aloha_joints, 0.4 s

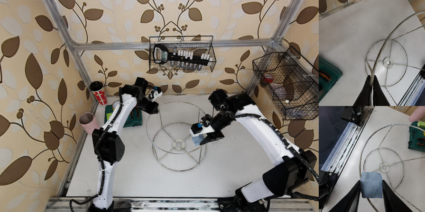R joints 16 87 89 -86 -35 -89, 231 -138 252, -8 57 -82, 96 27 9, 44. L joints -23 132 137 -73 24 14, 455 38 193, 16 -51 -85, -70 -66 26, 4. Camera -107 42 879, 66 -3 -75, -9 -100 -4
[-0.409, 2.312, 2.392, -1.275, 0.417, 0.253, 0.04, 0.277, 1.516, 1.561, -1.510, -0.611, -1.549, 0.47]

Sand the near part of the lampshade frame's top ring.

[-0.407, 2.305, 2.387, -1.273, 0.417, 0.257, 0.00, 0.251, 1.452, 1.507, -1.544, -0.639, -1.605, 0.00]
